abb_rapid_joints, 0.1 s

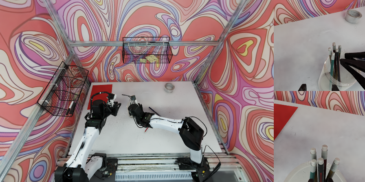R joints 57 114 81 2 35 19, 377 100 164, 87 26 -42, 30 -95 1, 15. L joints -5 62 44 -9 26 6, 342 202 225, 76 -50 -41, -49 -86 12, 26. Camera -84 69 904, 62 0 -78, -1 -100 -1
T_ROB_R: MoveAbsJ [57.0,114.3,80.6,1.7,35.3,19.1], vmax, fine, tool0;
T_ROB_R: g_MoveTo 15.5;
T_ROB_L: MoveAbsJ [-5.4,62.0,43.6,-8.7,25.8,6.0], vmax, fine, tool0;
T_ROB_L: g_MoveTo 26.4;

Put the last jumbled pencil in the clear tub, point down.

T_ROB_R: MoveAbsJ [57.4,112.4,81.9,-1.2,35.6,19.4], vmax, fine, tool0;
T_ROB_R: g_MoveTo 15.0;
T_ROB_L: MoveAbsJ [-5.4,62.2,43.9,-8.6,25.9,6.0], vmax, fine, tool0;
T_ROB_L: g_MoveTo 26.5;
